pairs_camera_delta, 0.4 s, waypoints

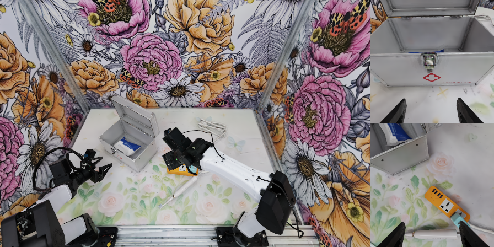R -45 145 773, -30 22 93, 85 -38 37, 71. L -378 184 850, 50 -32 81, 83 43 -34, 64. Camera 868, 1 -65 -76

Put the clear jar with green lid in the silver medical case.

R: position x=+174 y=+42 z=-35 rotation rx=-0.5 ry=+21.2 rz=+23.2 grip=-1 | L: position x=+0 y=+0 z=+0 rotation rx=+0.1 ry=+0.1 rz=+0.1 grip=-1
